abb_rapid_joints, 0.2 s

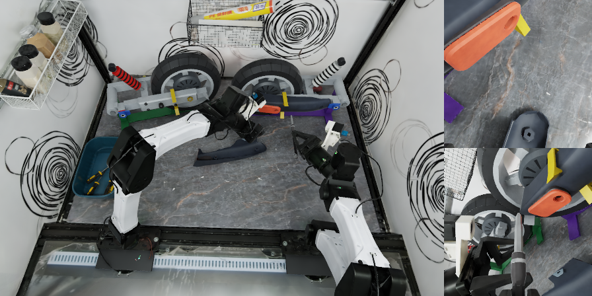R joints -6 47 20 16 -37 59, 299 -236 218, 84 51 -16, 10 -44 -89, 10. L joints -43 116 94 -22 12 2, 378 -106 158, 36 -63 -69, -81 -58 11, 87. Camera -130 -11 886, 49 2 -87, 3 -100 0
T_ROB_R: MoveAbsJ [-6.1,46.8,19.7,16.3,-37.2,58.5], vmax, fine, tool0;
T_ROB_R: g_MoveTo 9.6;
T_ROB_L: MoveAbsJ [-43.4,116.1,93.5,-22.0,12.2,2.4], vmax, fine, tool0;
T_ROB_L: g_MoveTo 87.4;

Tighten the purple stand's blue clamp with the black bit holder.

T_ROB_R: MoveAbsJ [7.9,38.2,21.4,3.6,-20.3,54.8], vmax, fine, tool0;
T_ROB_R: g_MoveTo 0.0;
T_ROB_L: MoveAbsJ [-43.5,118.3,95.2,-31.2,12.3,9.9], vmax, fine, tool0;
T_ROB_L: g_MoveTo 87.8;
